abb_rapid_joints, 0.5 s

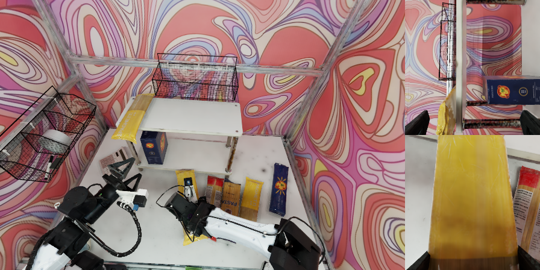R joints 62 92 59 -29 29 42, 245 -14 115, 63 14 -77, 21 -98 -1, 76. L joints -20 37 28 9 8 90, 274 176 304, 88 -47 -1, 0 0 -100, 93. Camera -61 -64 861, 68 2 -74, 5 -100 2
T_ROB_R: MoveAbsJ [62.3,91.5,59.3,-29.5,29.0,42.2], vmax, fine, tool0;
T_ROB_R: g_MoveTo 76.4;
T_ROB_L: MoveAbsJ [-20.4,37.0,28.3,8.7,8.3,90.5], vmax, fine, tool0;
T_ROB_L: g_MoveTo 93.3;

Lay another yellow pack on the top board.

T_ROB_R: MoveAbsJ [51.9,77.1,52.6,-21.1,10.4,11.6], vmax, fine, tool0;
T_ROB_R: g_MoveTo 35.5;
T_ROB_L: MoveAbsJ [-15.6,39.2,21.8,17.2,31.3,90.4], vmax, fine, tool0;
T_ROB_L: g_MoveTo 93.8;
